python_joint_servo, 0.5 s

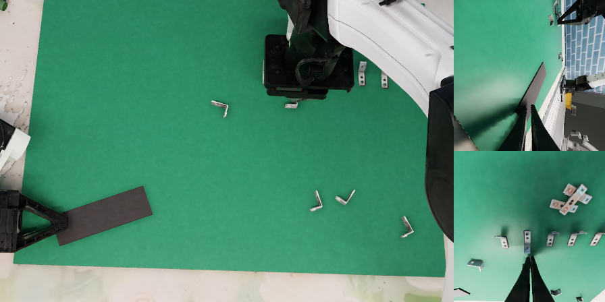R joints 22 120 88 -58 1 24, 362 -166 25, -1 -1 -100, -5 -100 1, 1. L joints -9 88 19 3 55 -15, 198 132 19, 9 -85 -52, -19 -53 83, 6. Camera 1 -3 854, 32 -8 -94, -4 -100 7
right.servo_j([0.377, 2.088, 1.528, -1.017, 0.009, 0.417])
right.gripper.move(0.001)
left.servo_j([-0.155, 1.537, 0.334, 0.056, 0.966, -0.256])
left.gripper.move(0.006)

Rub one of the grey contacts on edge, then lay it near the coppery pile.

right.servo_j([0.377, 2.077, 1.548, -1.047, 0.010, 0.416])
right.gripper.move(0.013)
left.servo_j([-0.160, 1.541, 0.330, 0.039, 0.956, -0.257])
left.gripper.move(0.007)
